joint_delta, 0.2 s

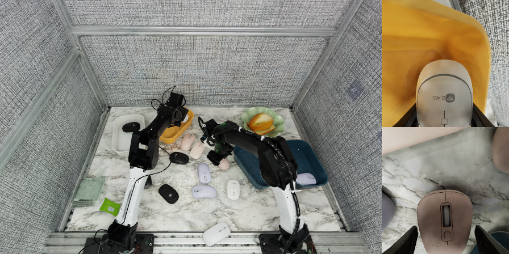R joints 34 127 99 -61 6 -12, 366 -80 29, 8 -7 -99, 71 -70 10, 72. L joints -16 151 132 -31 1 -75, 627 114 49, 61 -21 -77, 63 -47 62, 58. Camera -130 69 881, 63 -1 -77, 0 -100 1

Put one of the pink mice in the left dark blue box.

R501514495504500498496 L500506504505501500482
